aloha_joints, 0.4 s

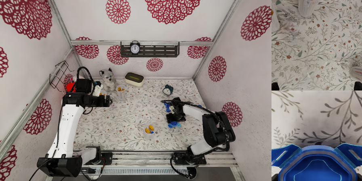R joints 11 92 49 -46 -1 4, 258 -251 34, 7 2 -100, 13 -99 -1, 85. L joints -2 69 80 -71 18 -1, 267 248 288, 48 -32 -82, -16 -95 27, 92. Camera -130 53 879, 64 0 -77, 0 -100 0
[-0.031, 1.200, 1.394, -1.242, 0.319, -0.026, 0.99, 0.188, 1.613, 0.856, -0.794, -0.010, 0.072, 0.91]

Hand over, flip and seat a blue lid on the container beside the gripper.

[-0.241, 1.682, 1.886, -1.445, 0.841, -0.541, 1.00, 0.237, 1.274, 0.715, -0.380, -0.156, 0.340, 0.80]
